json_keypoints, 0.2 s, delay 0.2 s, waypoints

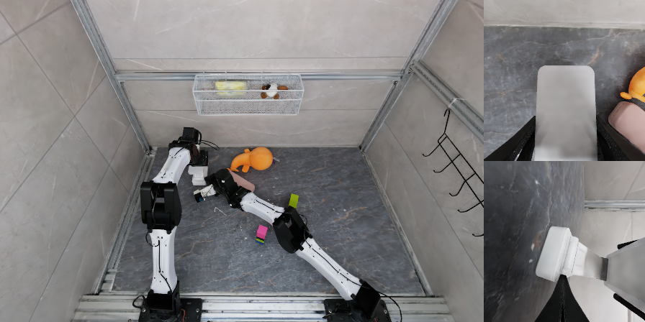R 523 241 32, 65 67 -36, 25 26 93, 0. L 563 279 109, 48 1 -88, 3 -100 0, 66. Camera -107 66 901, 65 1 -76, 1 -100 -1
{"right": {"points": [445.4, 160.0, 75.7, 520.6, 237.9, 22.9, 525.5, 243.2, 41.6]}, "left": {"points": [505.9, 277.8, 214.8, 564.7, 236.5, 109.5, 562.1, 322.3, 109.4]}}

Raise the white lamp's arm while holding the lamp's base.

{"right": {"points": [441.3, 156.8, 56.9, 512.6, 231.3, -5.4, 518.6, 237.8, 12.5]}, "left": {"points": [484.0, 277.4, 237.0, 544.2, 240.8, 132.8, 542.0, 316.0, 132.3]}}
